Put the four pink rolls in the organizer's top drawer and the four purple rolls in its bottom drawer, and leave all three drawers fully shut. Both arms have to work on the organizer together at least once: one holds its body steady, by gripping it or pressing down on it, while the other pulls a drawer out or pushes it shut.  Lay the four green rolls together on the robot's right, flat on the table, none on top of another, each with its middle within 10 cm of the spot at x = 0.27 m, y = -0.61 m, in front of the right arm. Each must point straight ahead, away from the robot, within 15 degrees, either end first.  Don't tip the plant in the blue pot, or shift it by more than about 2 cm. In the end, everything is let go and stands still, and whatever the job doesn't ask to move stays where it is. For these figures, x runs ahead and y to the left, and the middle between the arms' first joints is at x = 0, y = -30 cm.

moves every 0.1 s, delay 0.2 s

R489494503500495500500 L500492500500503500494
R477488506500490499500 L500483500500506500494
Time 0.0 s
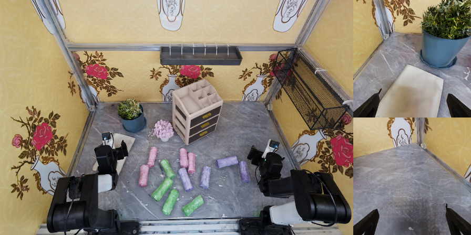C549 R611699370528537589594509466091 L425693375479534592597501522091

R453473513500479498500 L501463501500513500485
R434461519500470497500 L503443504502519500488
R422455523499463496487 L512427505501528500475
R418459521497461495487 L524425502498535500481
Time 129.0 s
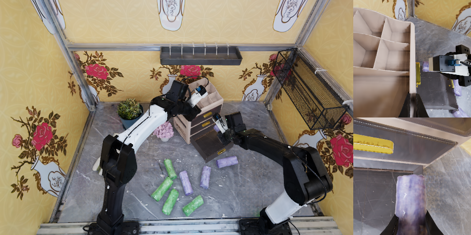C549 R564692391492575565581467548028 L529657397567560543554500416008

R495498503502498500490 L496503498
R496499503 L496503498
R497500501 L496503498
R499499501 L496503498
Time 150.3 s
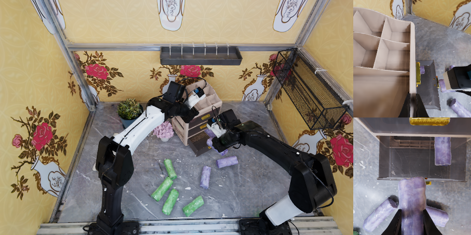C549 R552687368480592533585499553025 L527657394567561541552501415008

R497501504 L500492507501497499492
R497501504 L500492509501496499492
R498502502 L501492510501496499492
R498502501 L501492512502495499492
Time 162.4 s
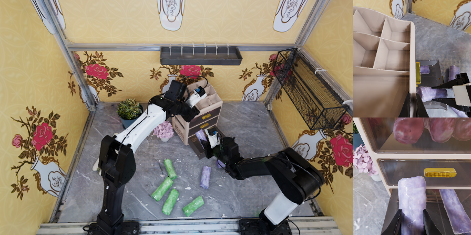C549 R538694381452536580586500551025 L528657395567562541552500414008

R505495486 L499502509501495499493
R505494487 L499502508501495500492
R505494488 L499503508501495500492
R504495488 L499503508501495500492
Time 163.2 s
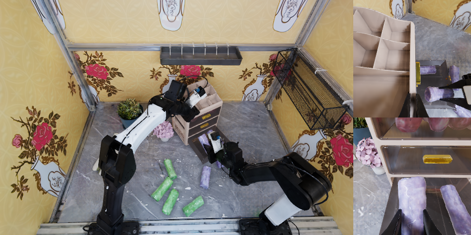C549 R541695376453538580586500551025 L528657395567562541552500414008

R500496495 L499502508501495499492
R500496495 L499503508500495500492
R500496496 L499503508500495500492
R500497498 L499503508501495500492
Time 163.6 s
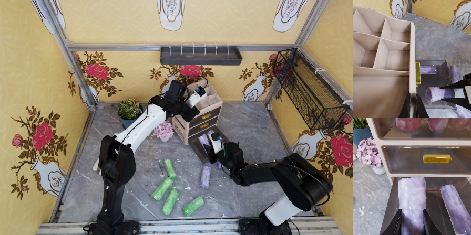C549 R542695375452537580586500551026 L528657395567562541552500414008

R500498499 L499502509501495500492
L499502509501495500492
L499503508500495500492
L499502508501495500493
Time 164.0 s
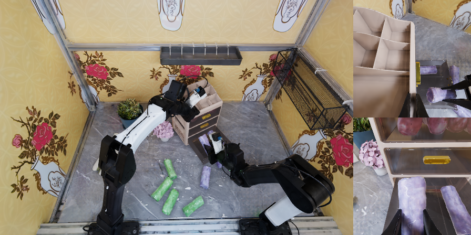C549 R542694374452536580586501551025 L528657395567562541552500414008

L499502508501495499492
L499502509501495499492
L499502508501495500493
L499503508501495500492
L499503508500495500492
R501501503497500498490 L499503508500495500492
R501501506494500496490 L499502508501495500492
R502502509491500494490 L499502509501495499492
R502503512488500493490 L499502509501495499492
R503505512487500492490 L499503508500495500492
R505508511485500491490 L499503508501495500492
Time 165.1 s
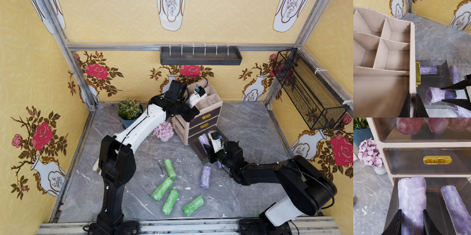C549 R541693376454541578586501551026 L528657395567562541552500414008

R506510509484499490490 L499503508501495500493
R507511508483498490490 L499502508501495500493
R509513508482498490490 L499503508500495500492
R511517508481498490490 L499503508500495500492
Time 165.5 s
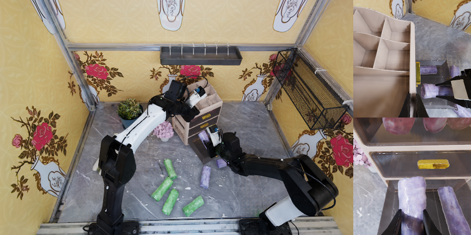C549 R542693380457551575587501549026 L528657395567562541552500414008

R513522507480498490490 L499502508501495500492
R515525505479497489490 L499502509501495499492
R515528503479497490490 L499502509501495499492
R514528503480497491490 L499503508501495500492
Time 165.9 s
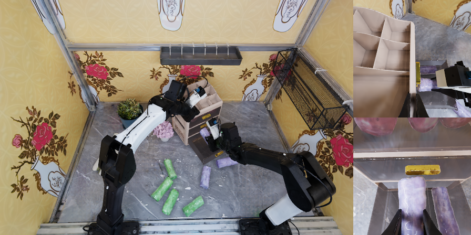C549 R545693384462563568588501548025 L528657395567562541552500414008

R513535501485497494490 L499503508500495500493
R513540501489497496490 L499503508500495500493
R514536501492497497490 L499502508501495500492
R513529503494497499490 L499502509501495499492
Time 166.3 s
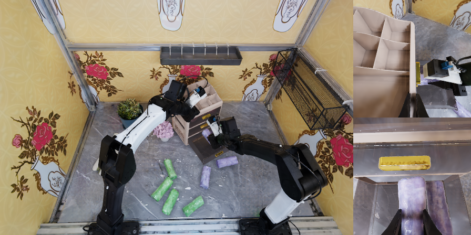C549 R549699387467574559588501548025 L528657395567562541552500414008

R509518502496497500490 L499502509501495499493
R504511501498497500490 L499503508500495500492
R501509499498497500490 L499503508500495500492
R500510498497497500490 L499503508501495500492
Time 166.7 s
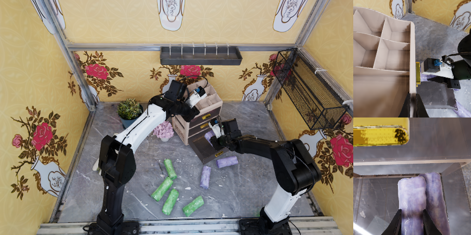C549 R553705388469577556588501548025 L528657395567562541552500414008

R501511497497497500516 L499502509501495499493
R501511497496498500516 L499502509501495499492
R501510497497498500514 L499503508500495500492
R501507498 L499503508501495500492
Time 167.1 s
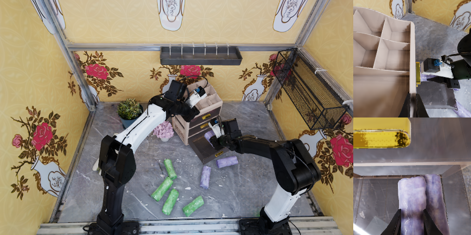C549 R553705389468576556587501550033 L528657395567562541552500414008

R502505498 L499502508501495500492
R502503499 L499502508501495500492
R504490495 L499503508500495500492
R505477491 L499502508500495500492
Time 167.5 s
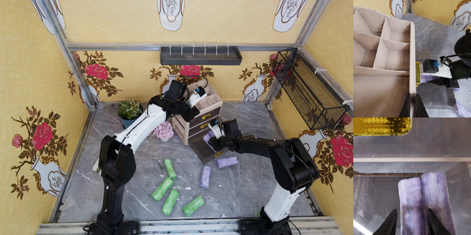C549 R553707388466577554586502551040 L528657395567562541552500414008

R508455482498501500521 L499502508501495500492
R508432477500502500521 L499502509501495499492
R498426461495509500511 L500502509501495499492
R487432448489516499500 L499502508501495500493
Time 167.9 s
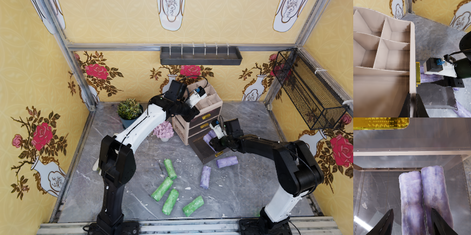C549 R555700384467579552586502551060 L528657395567562541552500414008

R480456432483524497500 L499503508501495500492
R482476423480530495500 L499502508501495500492
R493498425483538492500 L499502508500495500492
R500507432488543490500 L499503508500495500492
